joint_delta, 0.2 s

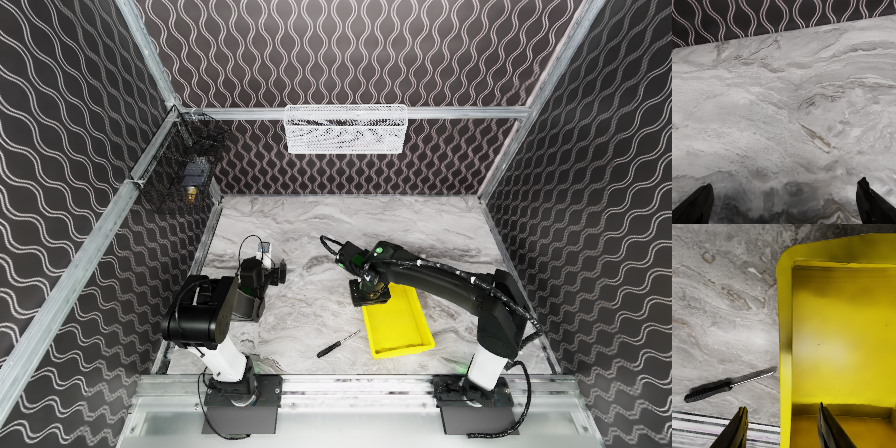R joints 54 104 85 -67 1 45, 211 -24 123, 5 5 -100, 15 -99 -4, 46. L joints -3 96 19 51 -2 6, 380 290 65, 90 -1 -44, -7 -99 -10, 93. Camera -122 57 889, 63 0 -78, 0 -100 0

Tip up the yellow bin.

R517513517454493517499
